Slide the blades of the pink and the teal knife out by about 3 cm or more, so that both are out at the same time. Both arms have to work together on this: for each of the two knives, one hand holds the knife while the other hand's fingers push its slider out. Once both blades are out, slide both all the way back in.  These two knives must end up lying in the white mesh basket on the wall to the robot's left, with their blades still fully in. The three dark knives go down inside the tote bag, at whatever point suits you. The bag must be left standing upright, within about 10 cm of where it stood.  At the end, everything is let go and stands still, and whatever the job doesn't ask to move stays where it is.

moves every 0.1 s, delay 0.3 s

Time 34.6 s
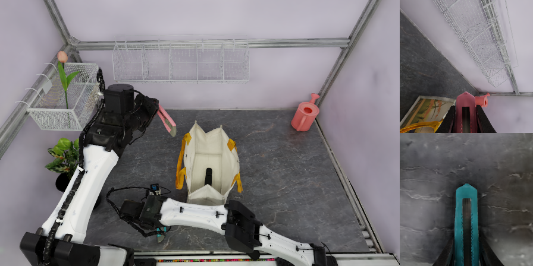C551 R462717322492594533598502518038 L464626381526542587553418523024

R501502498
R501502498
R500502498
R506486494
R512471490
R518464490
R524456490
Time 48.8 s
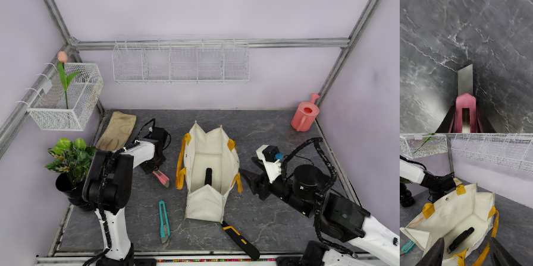C551 R532640333434528569573504568054 L445716376471592526570502571024

hold
L499499500500500500527
L499499500500500500527
L500499500500500500523
hold
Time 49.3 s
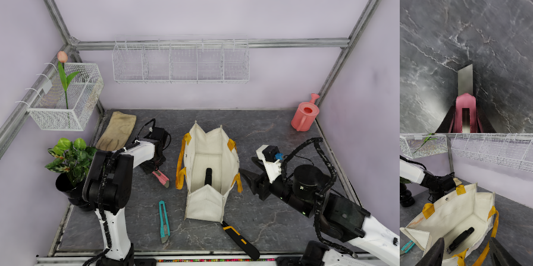C551 R532640333434528569573504568054 L445716376471592526570502572026

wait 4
L502484500
L503469499
L503462498
L505457502
L497457479499506497500
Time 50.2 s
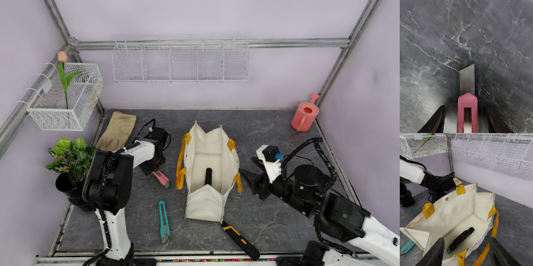C551 R532640333434528569573504568054 L444716375470592524570504572049

L488460454493511496500
L494457432494518497500
L502456424496522498500
L520464423501525500500
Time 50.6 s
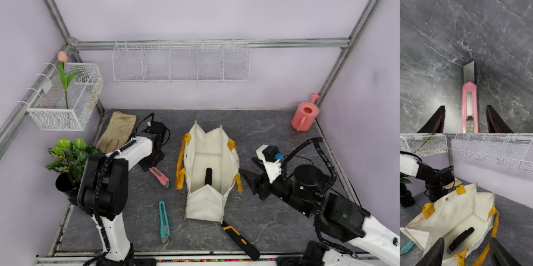C551 R532640333434528569573504568054 L444704370472593525572504569049

L533471426503527500500
L541496431501528500500
L542515437500526500500
L531531456497518501500
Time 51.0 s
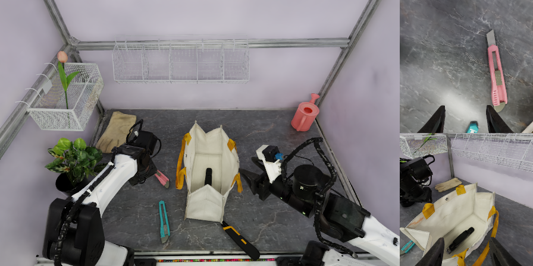C551 R532640333434528569573504568054 L445691349478593530583502555049

L521535473497511500500
L509520494
L507508504503500498500
L507499508504499497500
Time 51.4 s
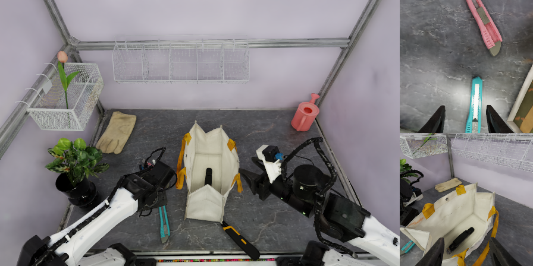C551 R532640333434528569573504568054 L458698327487594532596505526049

L506498507504499498500
L504498505503499498500
L503498504
L502498504
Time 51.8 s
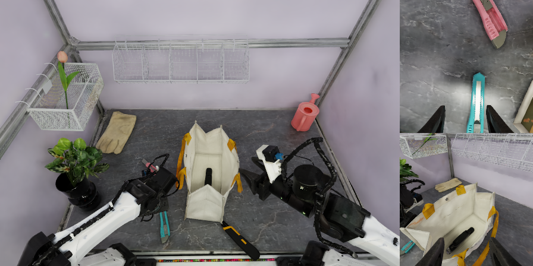C551 R532640333434528569573504568054 L459700327487594532596504527049

L501499502
hold
hold
hold
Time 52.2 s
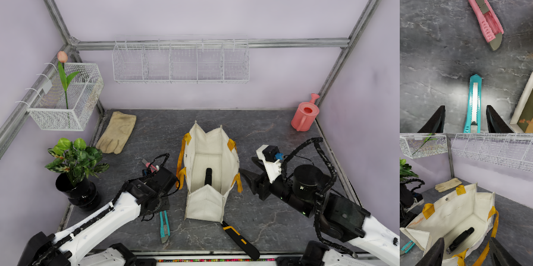C551 R532640333434528569573504568054 L459700327488593534596502527049

hold
L505514503
L511528506500501501500
L511537507
L509535508
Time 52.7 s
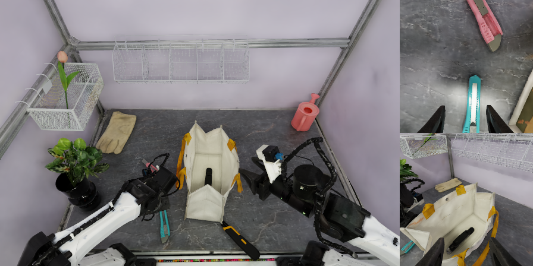C551 R532640333434527569573504568054 L460700328489593535596502527049

L507527510503500498500
L506523510504500497500
L505517509503500497500
L504512507
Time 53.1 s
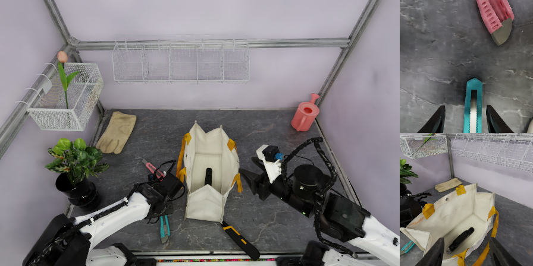C551 R532640333434527569573504568054 L461711328486594532596506526049

L504506506
L502504503
L500504501
L499504499
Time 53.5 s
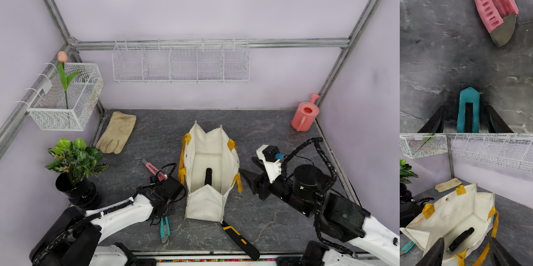C551 R532640333434527569573504568054 L463716329488593534596503526049

L499504499
L499504498
L499504498
L499504498
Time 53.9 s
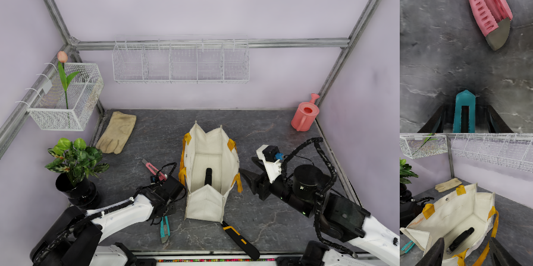C551 R532640333434527569573504568054 L463716330489593536596501526049

L499504498
L499504498
L499504498
L499504498
L499504498
L499502498498500501460
L499501498498500501460
L499501498498500500469
L499501497498501500477
L499501497498501501477
L498501496498501501477
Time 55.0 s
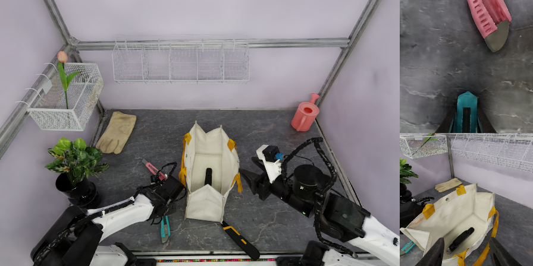C551 R532640333434527569573504568054 L463716331489593536596501527024

L498501496
L498501497
L499483496
L500466495
L499443496501498498490
L500425501505496495490
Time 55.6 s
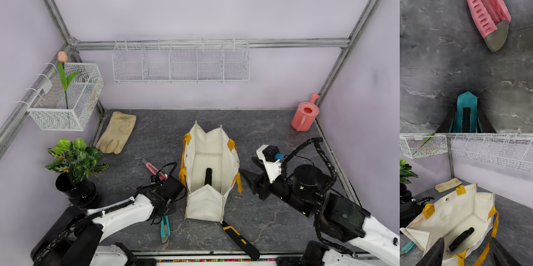C551 R532640333434527569573504568054 L463716331489593536597502526024

L493417498509492491490
L484417493510489488490
L479419488514487484490
L481420487518486481490
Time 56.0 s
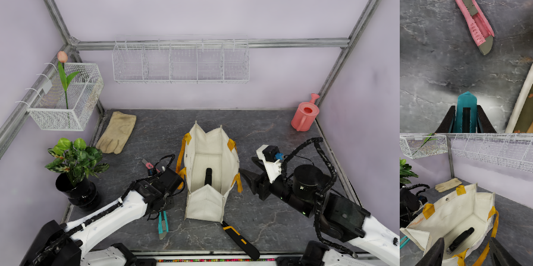C551 R532640333434527569573504568054 L464697331492591540596497527024

L492424490522490477490
L500427494525492475490
L513430502527496473490
L524429509529500471490
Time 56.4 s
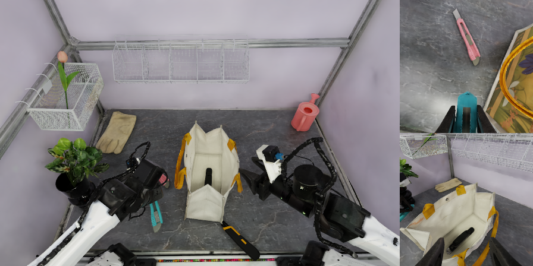C551 R532640333434527569573504568054 L458675329500585553591478535024

L540426519530503469490
L549421525532505467490
L560418529534506465490
L565417532534505463490
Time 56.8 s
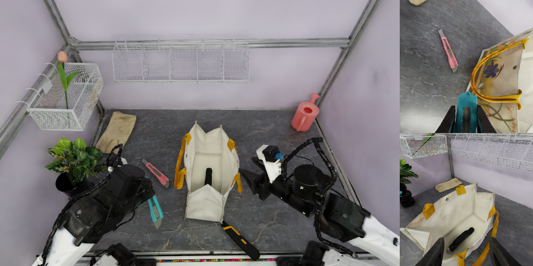C551 R532640333434527569573504568054 L461657328518567572581449527024

L571426534532504462490
L573434536530502461490
L568443542530497459490
L561445548531493456490
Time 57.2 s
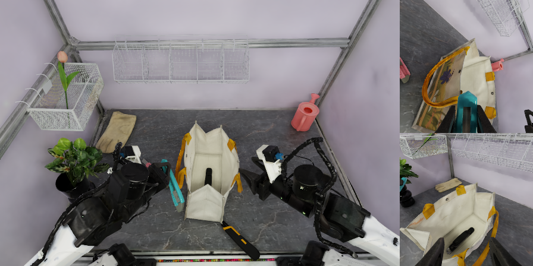C551 R532640333434527569573504568054 L481642336540540583566425504024

L541447545527491459490
L527446540524491463490
L511443523520493469490
L500445507516496475490
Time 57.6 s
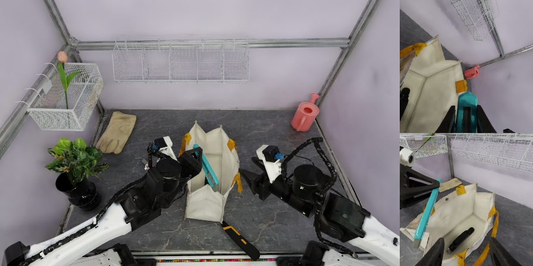C551 R532640333434527569573504568054 L501643348545521587552415493024

L493448499513497480490
L493458498510498484490
L494465497508499487490
L495469497507500489490
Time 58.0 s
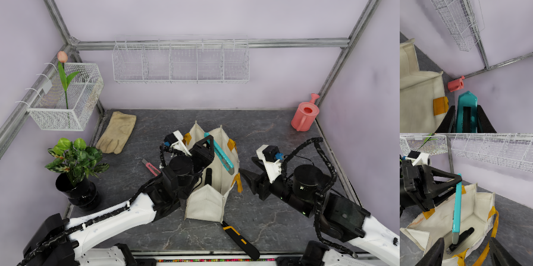C551 R532640333434527569573504568054 L508638357542501591537408484024

L496473497506500490490
L497477497505500493490
L498483498503500495490
L499490499502500497490
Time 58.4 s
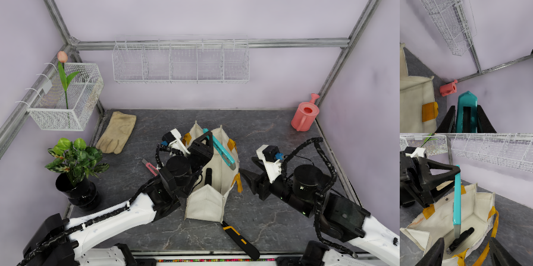C551 R532640333434527569573504568054 L507635357541496591532407481024

L500495499
hold
L501503500
L501503500
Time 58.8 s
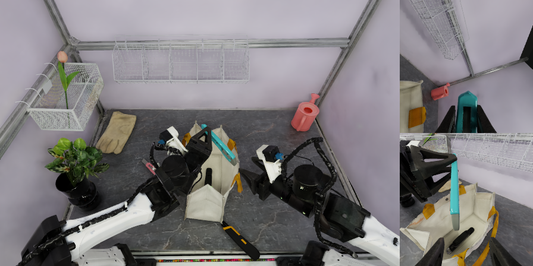C551 R532640333434527569573504568054 L506629356540490591526406478024

L501502500
L501502500
L501503500
L501503500
L501502500
L501503500
L501503500
R493500506495500495500 L500502500
R486499513490499490500 L500502501
R484501515488499489500 L500502501
R487512512487498488500
R497521503489499490500
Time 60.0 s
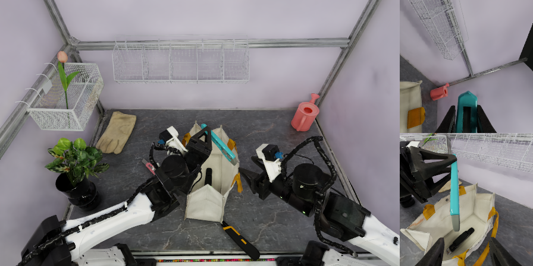C551 R531638334434528569573504568054 L506629356539490591526406478024

R503516497493499493500
R504510496496500496500
R503508497497500497500
R508507503497500498500
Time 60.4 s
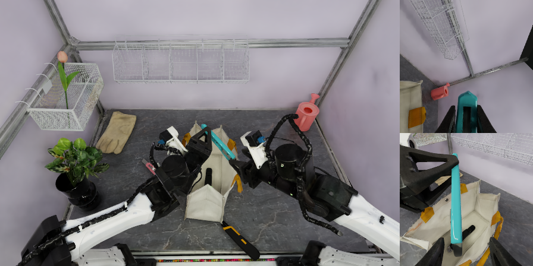C551 R526638339436541565572504569054 L506629356540490591526406478024

R513506509498500498500
R514504511
R510503508
R508503505
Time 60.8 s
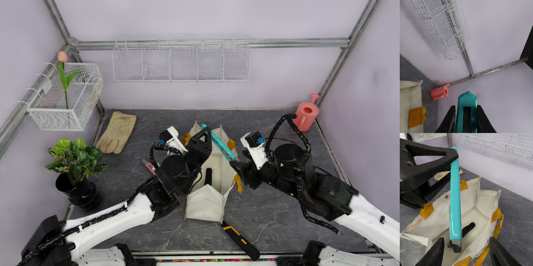C551 R527639340437543564573504568054 L506629356540490591526406478024

R507503505
R505501507500502497500
R503500509500503497500
R499499513500503497500
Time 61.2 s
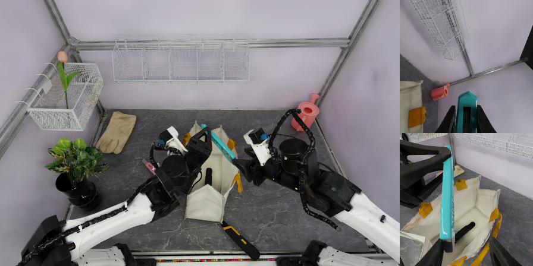C551 R528640341434543561570507571054 L506629356539490591526406478024

R496497515501503498500
R492494519502503499500 L502500499
R489491521502503499500 L504500498
R485489524503503500500 L507500496500504501490
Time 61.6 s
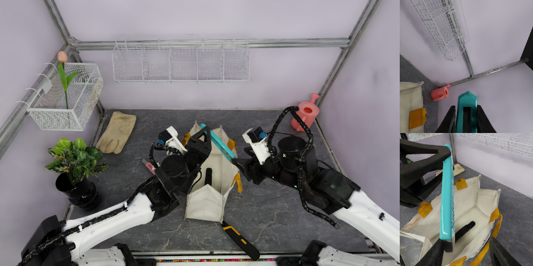C551 R527640342435546560570506571054 L505629357537490592526406479024

R483487526503503500500 L508500496500504501490
R484487525504504501500 L507500496500504501490
R483486526504504501500 L507500496500504501490
R487487523504504501500 L507501496500504501490
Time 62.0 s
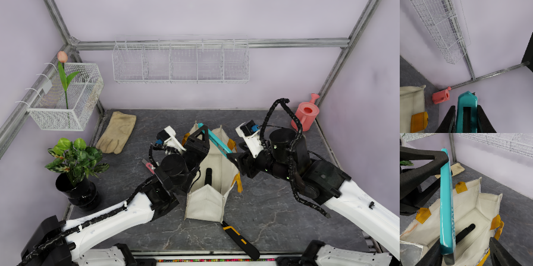C551 R523639346435547559570506571054 L504629358536490593527406480024

R489488522505504501500 L506501496500504501490
R494490516505504501500 L504501497
R497492513505504501500 L502501498
R499492512505505501500
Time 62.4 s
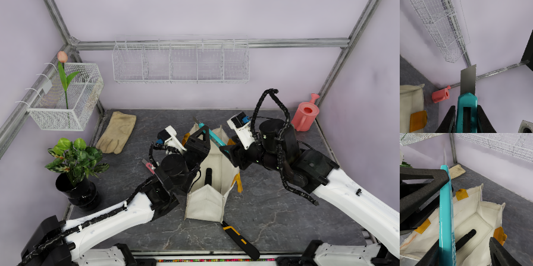C551 R518637350435548559569506572054 L505629357537490592527406479024

R499492512505505502500
R499492513505505502500
R500492513505505501500
R502495503504504502500
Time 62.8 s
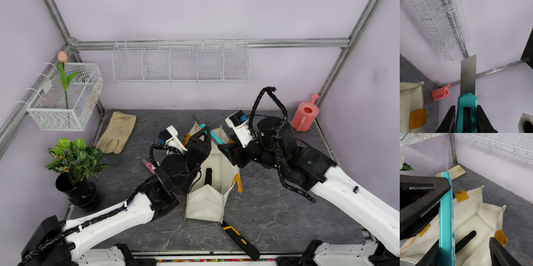C551 R518636351435548559569506572054 L506630357539490592527406479024

R505498492504504502500
R512503479505503504500
R520507468506503505500
R529511460507502508500 L495500503
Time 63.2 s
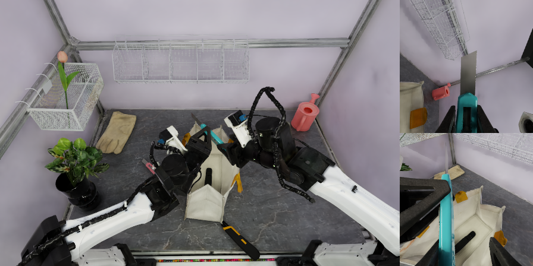C551 R517636351436548560570505571054 L506630357540491591527406479024

R535515455507501510500 L487499508500493499490
R531518461506500509500 L486499508500492498490
R524517468504499507500 L487499508500493499490
R511515481501498503500 L489499507500494499490
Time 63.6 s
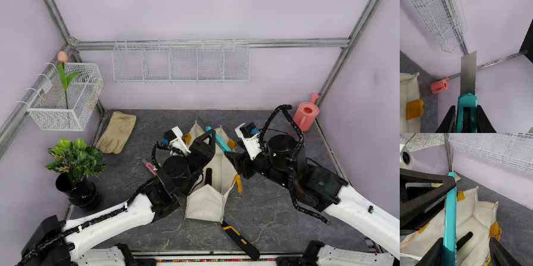C551 R524636343436537568574502568054 L510630354546491588526406477024

R503517489498497500500 L492499505500495499490
R498520493495497497500 L496499502
R497523492494496496500
R497524492494496495500
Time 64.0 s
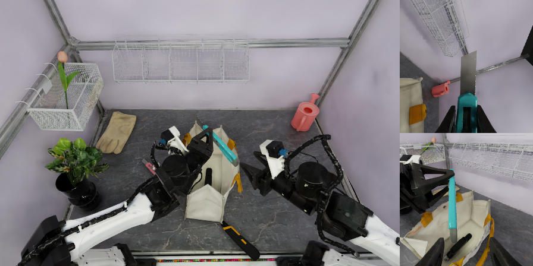C551 R533634335435522573575503566054 L507630356542491591527406478024

R497523492494496495500 L502499499
R497521492494496496500 L502499499
R498515493495497497500 L502500499
R499510495497497498500
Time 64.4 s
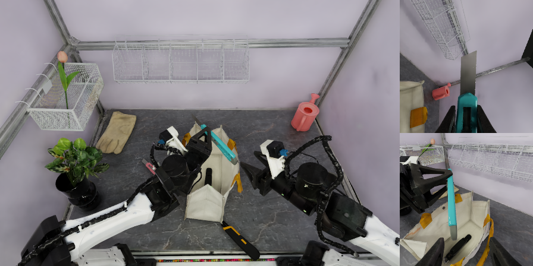C551 R533635335435522573575504566054 L506630356539491592527406479024

R499506497498498498500
R500503498
hold
R501498501
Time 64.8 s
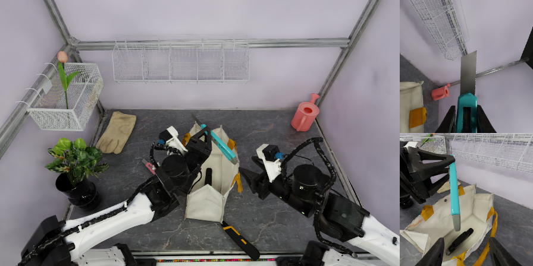C551 R532640334434527570574504567054 L506629356539490592527406479024

R500498501
R500497501
R501497501
R501497501
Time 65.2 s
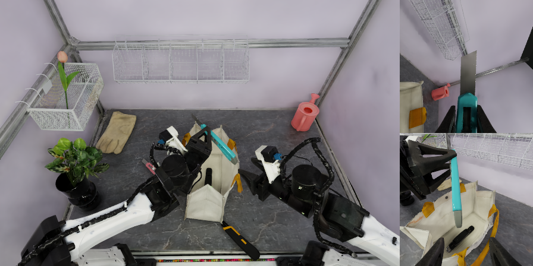C551 R532641333434529569573504568054 L506629356539490592527406479024

R501497501
R500497501
R500497501
R497500499497497495486
R493502498492494490486
R492502497491493488492
R493507498491494488500
R487506507494496490500
R477500518496497493500
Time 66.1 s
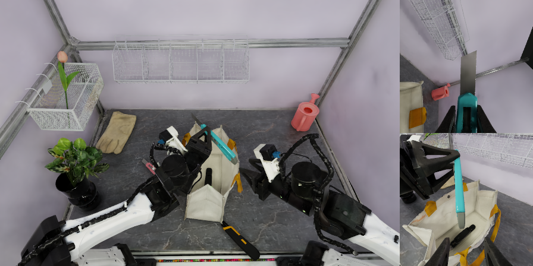C551 R531639333433533566571504570041 L506629356539490592527406479024

R469487527499498497500
R466480531
R465480533
R466476533
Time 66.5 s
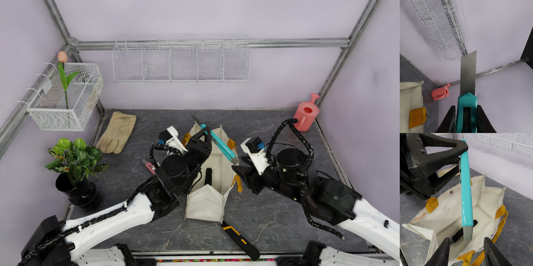C551 R525640337434544561569503572040 L506629356539490592527406479024

R473476529503499502500
R479481524502499502500
R489489514
R495492507
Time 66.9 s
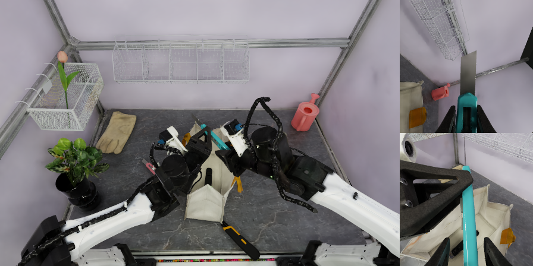C551 R513637347435547560569503573040 L506629356539490591527406479024

R498496503
R498496502
R503495508502499500476
R509495514502499500476
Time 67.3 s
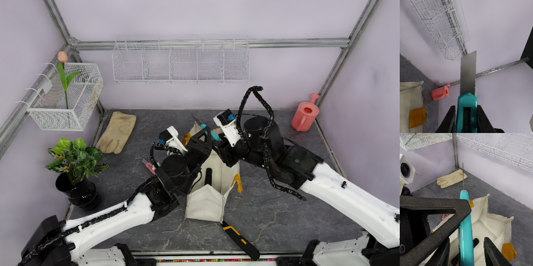C551 R510634351435546560569503573040 L506629356539490591527406479024

R510496516501500500487
R512497517
R511496517503504499500
R511495517504506499500 L498498499
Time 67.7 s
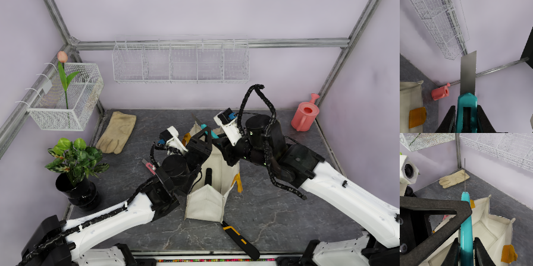C551 R510634351432546557566504575017 L506630356539490591527406479024

R512495517504507499500 L498498500
R512495517504507499500 L498499500
R512495517504507499500 L499499499
R512495517504508499500
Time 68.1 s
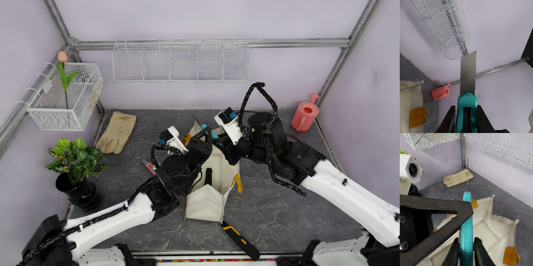C551 R509634351429546554563506578017 L506630357540491591527406479024

R511495517504508499500
R511495516504508499500 L498499500
R516498510504508499500
R522500505504508499500
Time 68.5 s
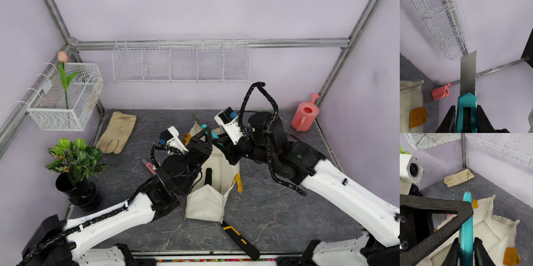C551 R509634352429546553562506578017 L506630357540491591527406479024

R526503500503508499500
R531506496503508499500 L498499499
R533508494503508498500 L496498500
R534510493502508497500 L493498503500497499490
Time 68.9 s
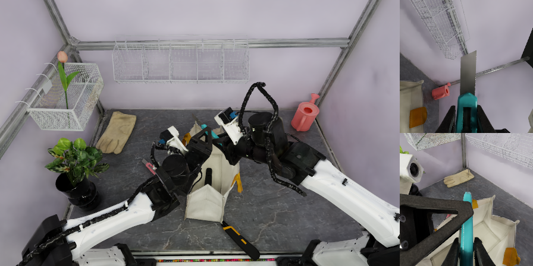C551 R510634351429545553562506578017 L507630356541491591527406478024

R534511492501508497500 L490498505500495499490
R534512492501508497500 L489498505500494499490
R534513490501508497500 L488498506500494499490
R533512489501507497500 L488498506500494499490
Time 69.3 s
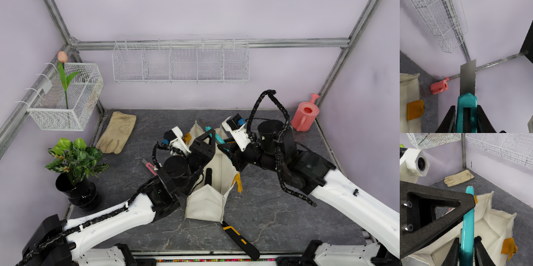C551 R514635347428543554562505578017 L510630354546491589526406477024

R532512489500507497500 L488498506500494499490
R530512488500507497500 L488498506500494499490
R526512489500506497500 L488498506500494499490
R522512489499505498500 L489499505500495499490
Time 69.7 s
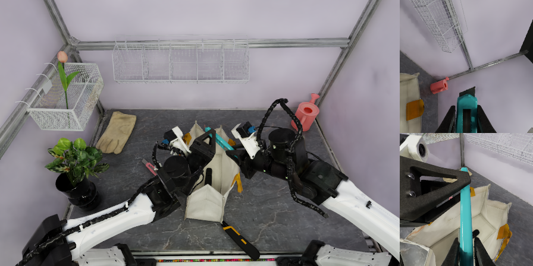C551 R521638343429543556563504577017 L510630354546491588526406477024

R517512492498505498500 L489499505500494499490
R514511494497504498500 L489499505500494499490
R513512495497504497500 L488499506500493499490
R513512495496504497500 L488500506500493500490
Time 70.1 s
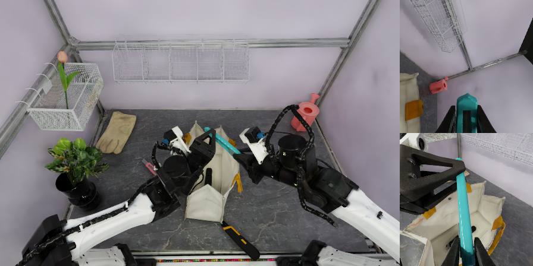C551 R525638341430542558564502576017 L510630354546490588525406476024

R495508491496504497500 L488499505500494500490
R478504487496504497500 L489499505500494500490
R471503487496504497500 L489499505500494500490
R469504486495503498500 L493502504500495500490
R479508485494500499500 L502505501
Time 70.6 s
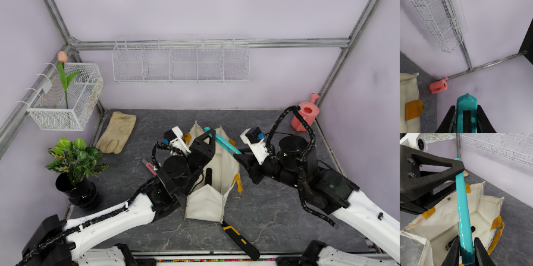C551 R525638341431541560566501575017 L509629355545490589525406477024

R486509484494497500500 L508505498500503501490
R497512475494495501500 L512504497500505502490
R505516467494494501500 L513504497500506501490
R511520460494494501500 L512504497500506501490
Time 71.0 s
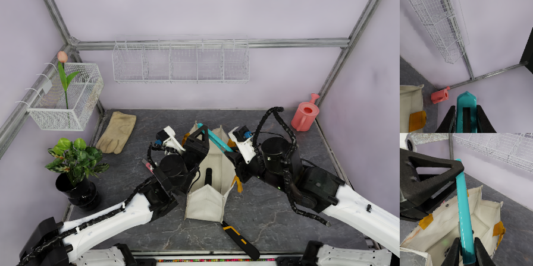C551 R519636342438542566572498569017 L504628357536490593526406479024

R515522455494493501500 L507503498500504501490
R513519461497495505500 L503500499
R510519468500497508500 L502498499
R505516479502499510537 L503498498
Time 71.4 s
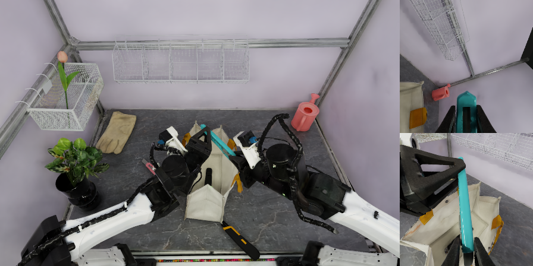C551 R524637337438540567573498568017 L506630356539491592527406479024

R499507487504500512537 L503497498
R493501491503498510520 L502497498
R490501491501496507500 L502498498
R489503489499494505500 L501498499
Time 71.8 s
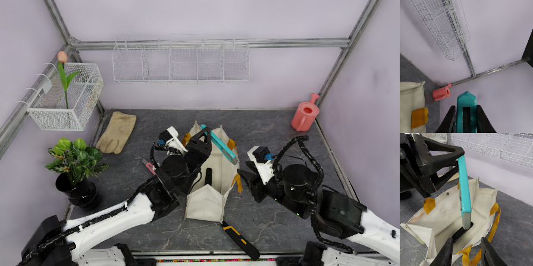C551 R530640332438533571575499566053 L506630356539491592528406479024

R489507487497493503500 L500498499
R489510486496493502500 L500498499
R489511486496493501500
R491509488497494501500
